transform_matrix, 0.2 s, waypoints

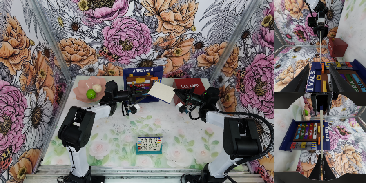R 414 -176 242, 50 87 0, 0 0 100, 3. L 391 5 245, 16 -99 0, 1 0 -100, 46. Camera -140 58 887, 65 -2 -76, -1 -100 2
right matrix: -0.868 0.001 0.497 0.414 0.497 0.000 0.868 -0.176 0.000 1.000 -0.001 0.242; gripper: 0.003
left matrix: -0.988 0.010 0.156 0.391 -0.156 0.000 -0.988 0.005 -0.010 -1.000 0.002 0.245; gripper: 0.046

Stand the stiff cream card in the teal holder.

right gripper: 0.000
left matrix: -0.983 0.012 0.184 0.395 -0.184 -0.010 -0.983 -0.012 -0.010 -1.000 0.012 0.239
